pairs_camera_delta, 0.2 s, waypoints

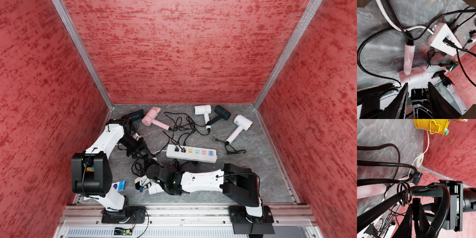R -161 211 764, -61 -31 73, -48 -59 -65, 13. L -172 190 793, 52 64 57, 82 -57 -11, 41. Camera 877, 0 -62 -78

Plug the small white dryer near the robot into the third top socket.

R: position x=+3 y=+3 z=+3 rotation rx=-0.3 ry=+1.7 rz=-0.7 grip=-13 | L: grip=+1
